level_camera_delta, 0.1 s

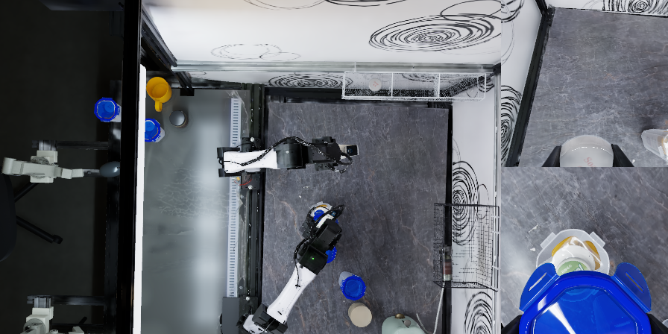R 230 1812 -171, 24 92 32, 86 -5 -51, 86. L 255 1644 78, 64 76 9, 11 3 -99, 39. Camera 2016, -1 100 2, 100 1 0

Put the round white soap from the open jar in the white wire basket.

R495504507496498497494 L499483522502496496494
